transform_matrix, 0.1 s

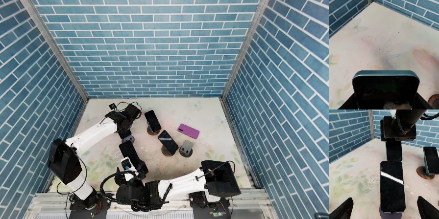R 122 96 189, 85 46 -27, 48 -88 2, 93. L 378 189 179, 57 44 -69, 58 -81 -3, 71. Camera -124 -76 884, 65 -1 -76, -2 -100 -1
right matrix: 0.233 0.481 0.845 0.122 0.147 -0.877 0.458 0.096 0.961 0.018 -0.275 0.189; gripper: 0.093
left matrix: 0.572 0.585 0.575 0.378 0.389 -0.811 0.438 0.189 0.722 -0.027 -0.691 0.179; gripper: 0.071

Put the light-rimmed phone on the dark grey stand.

left matrix: 0.629 0.569 0.530 0.401 0.440 -0.822 0.360 0.184 0.641 0.007 -0.768 0.153; gripper: 0.061
